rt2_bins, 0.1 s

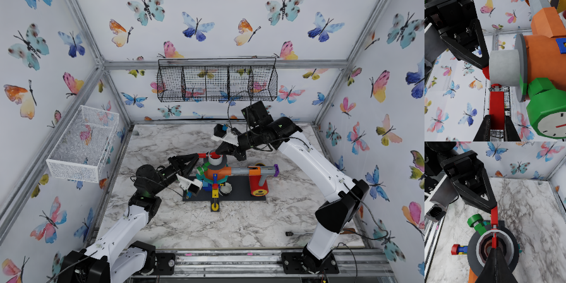R 300 34 316, 5 79 -61, 100 -1 8, 2. L 293 121 290, 61 -79 8, 10 -2 -99, 16. Camera -114 60 881, 63 0 -77, -1 -100 0

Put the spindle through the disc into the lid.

0 128 128 128 128 128 129 255 128 127 128 128 127 128 255
